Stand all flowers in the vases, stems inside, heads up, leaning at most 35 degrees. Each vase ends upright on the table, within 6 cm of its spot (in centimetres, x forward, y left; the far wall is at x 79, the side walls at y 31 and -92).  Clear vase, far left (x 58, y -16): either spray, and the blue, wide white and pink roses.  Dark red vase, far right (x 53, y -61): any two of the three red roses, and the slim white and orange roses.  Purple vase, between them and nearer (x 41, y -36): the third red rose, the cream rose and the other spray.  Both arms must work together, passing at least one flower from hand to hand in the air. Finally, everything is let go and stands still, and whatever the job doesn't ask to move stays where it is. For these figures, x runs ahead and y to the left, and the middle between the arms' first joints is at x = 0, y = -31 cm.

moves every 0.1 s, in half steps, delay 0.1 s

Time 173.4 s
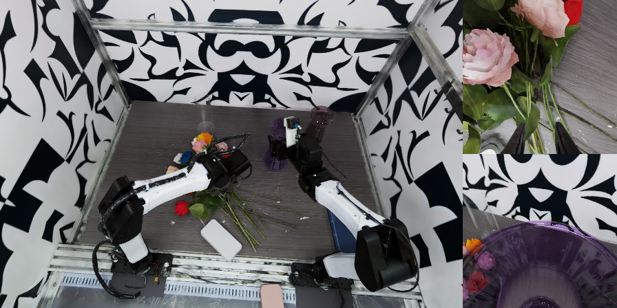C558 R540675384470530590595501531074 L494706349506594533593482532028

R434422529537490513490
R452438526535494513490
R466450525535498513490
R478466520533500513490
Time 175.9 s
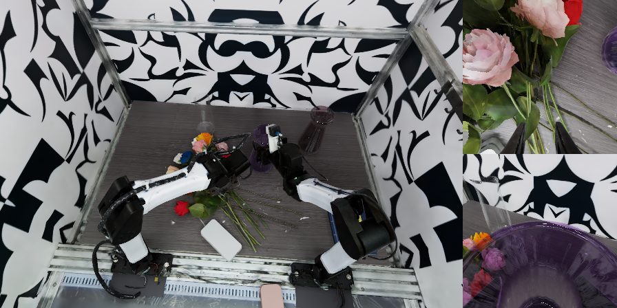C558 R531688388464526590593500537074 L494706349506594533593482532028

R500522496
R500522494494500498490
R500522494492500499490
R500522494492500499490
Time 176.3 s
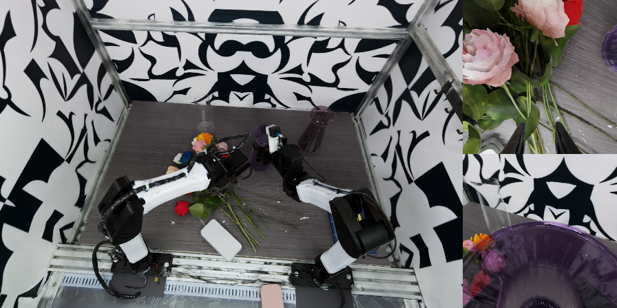C558 R530688388464525590593500537074 L494706349506594533593482532028

R500522494492500497490
R500522496492500497490
R500522496492500499490
R500522494492500499490
R500522494492500499490
R500522496492500499490
R500522494492500499490
R500522494492500499490
R500522494492500499490
R500522494492500499490
R500522496492500499490
R500522496492500499490
R500520496492500499490
R500512494492500499518 L498514500498500502495
R500504494492500499518 L494526502494498506495
R510504471492500499516 L490546505491496513500
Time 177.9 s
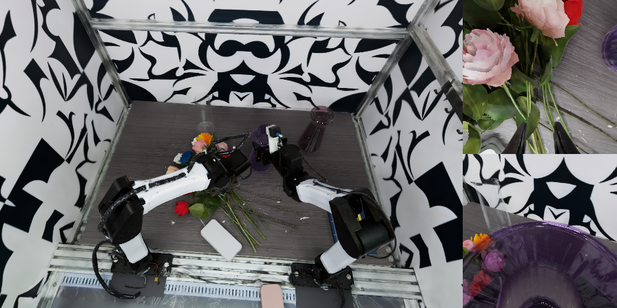C558 R531689387464526590593500537090 L494706349506594533593482532023

R518500448494500498500 L489566507487496517500
R528490424 L489570507487496517500
R533474415 L490562505489498515500
R533466415 L494550506491498513500
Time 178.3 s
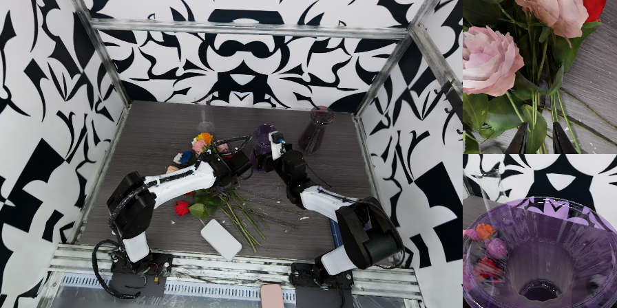C558 R534689378464528589593500537090 L492714350499596528593491535023

R523478440 L498538504493498509500
R530480449494498496500 L498538504493498509500
R540482453488496495500 L494538504493498509500
R554476444487494493500 L494542506493498511500
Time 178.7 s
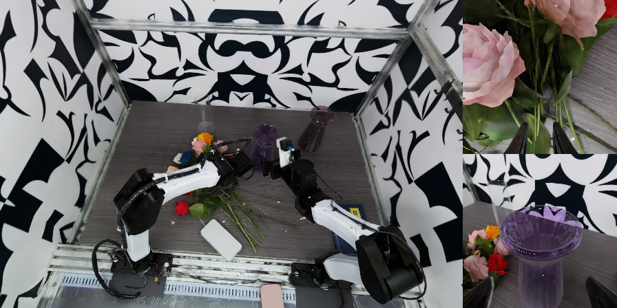C558 R538683370464526589593501538090 L492717351496596526593494536023

R566470451485488493500 L494540504493498509500
R561484461481482489500 L496536502493498509500
R550498472477480490500 L496528500494500506500
R530488476481476491500 L498526500494500506500
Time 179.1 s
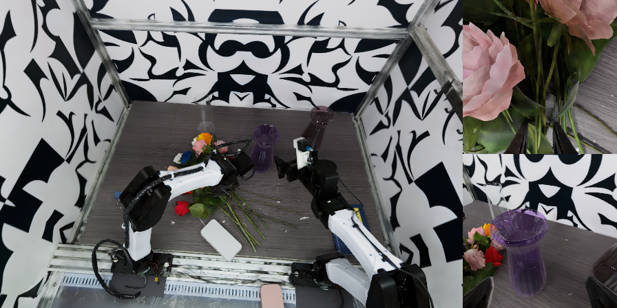C558 R551677365464530588593500538090 L492721352493597524593498537023

R514482475488478495500 L496524498494500506500
R510478477492480497500 L496524496494500506500
R508478479494482496500 L496522494496500504500
R511478483494484496500 L496520494496500504500
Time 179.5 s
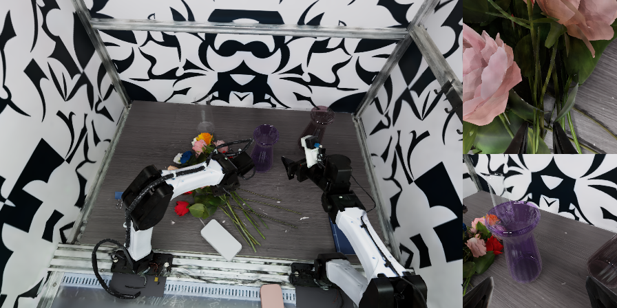C558 R555676364459535584590501544090 L492721352493597524593498537023

R509476485496486496500 L496520494496500504500
R507478485496488498500 L496520494496500504500
R507482485496488498500 L495520492496502504500
R509482487496490498500 L495520492494502506500
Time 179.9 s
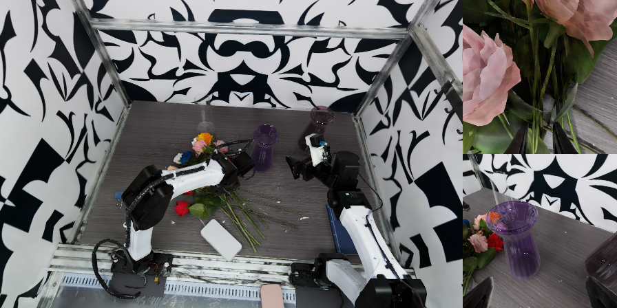C558 R558674363456537582588500547090 L492721353493597524593498537023

R507482487496490498500 L495520492494502506500
R501484490496492500500 L495520492494500506500
R495488490496492500500 L495520492494500506500
R495492490496494500500 L495520492494500506500
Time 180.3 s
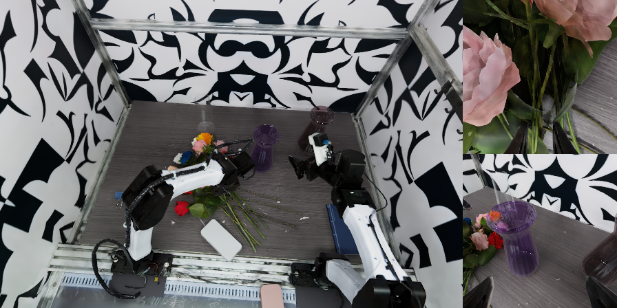C558 R559673363455537581587500549090 L492721353493597524593498537023

R495492492 L495520490494502506500
R498490494 L493520491494502506500
R498490494 L493518491496502504500
R498488494 L495514492
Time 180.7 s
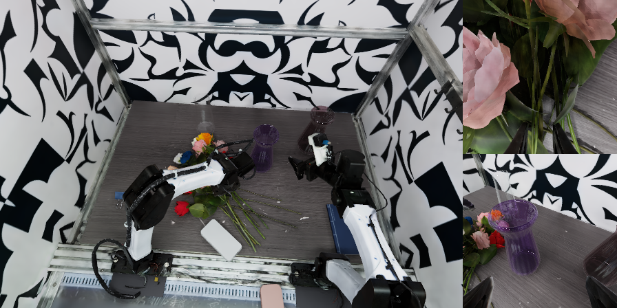C558 R559673363455538581587500549090 L492722353492597524593498537023

R498490494 L495514492
R498488494 L495514492
R498488494 L495514492
R498488494 L495514492
R498488494 L493514493
R498488494 L494514494
R498490494 L494512494
R500496496 L494510494
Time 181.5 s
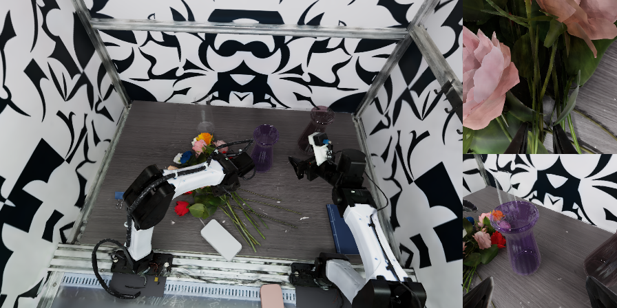C558 R559671362454538580587500550090 L492723352492597523593499537023

R500500496 L496510494
L496510494
L494510494
L494510494
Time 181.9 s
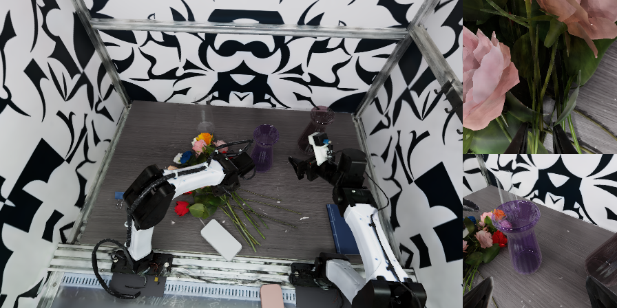C558 R559672362453539579586501550090 L492723352492597523593499537023

L494510494
L494510494
L494510494
L496510494
L496508494
L498504496
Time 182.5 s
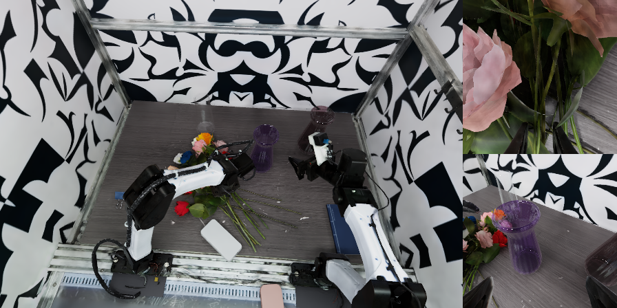C558 R559672362453539579586501550090 L492723352491597523593500537023

L498504498
L498504498
L496504498
L494506498
L494506498498500502477
L498504498498500502477
L500502498500500502492
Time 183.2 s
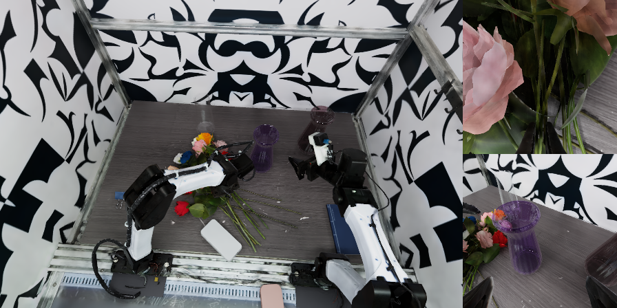C558 R559672362453538580586501550090 L491724352491597522593500537005

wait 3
L498482500
L498460500504500504497
L498424498511500507497
L502390500517500507497
